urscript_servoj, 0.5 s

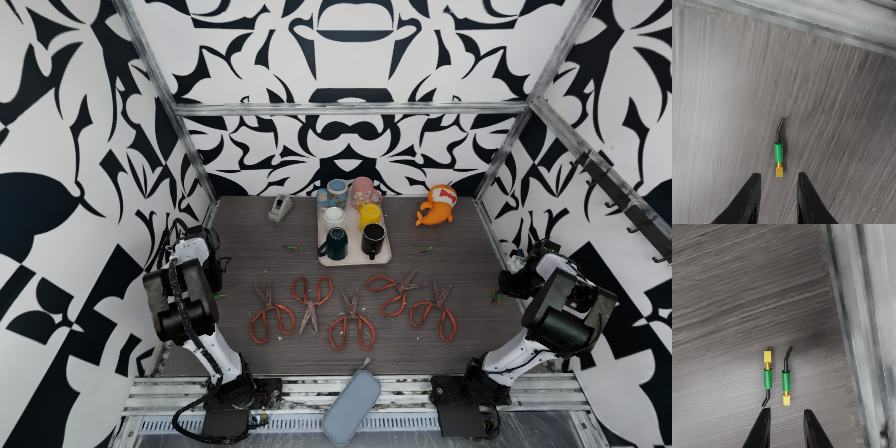R joints -36 98 62 -46 -3 -21, 269 -493 55, 16 -5 -99, -27 -96 1, 24. L joints 22 103 68 -53 -11 -81, 287 450 55, -4 17 -98, 97 23 0, 27. Camera -126 69 901, 63 -2 -78, -1 -100 1
servoj([-0.6357, 1.7076, 1.0865, -0.7980, -0.0599, -0.3697]) # right
rq_move(191) # right
servoj([0.3827, 1.7929, 1.1934, -0.9213, -0.1836, -1.4135]) # left
rq_move(183) # left

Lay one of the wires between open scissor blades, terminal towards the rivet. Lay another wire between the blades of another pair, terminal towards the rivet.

servoj([-0.6446, 1.7792, 1.0024, -0.6433, -0.0647, -0.3763]) # right
rq_move(210) # right
servoj([0.3744, 1.8506, 1.0983, -0.7712, -0.1831, -1.4326]) # left
rq_move(196) # left
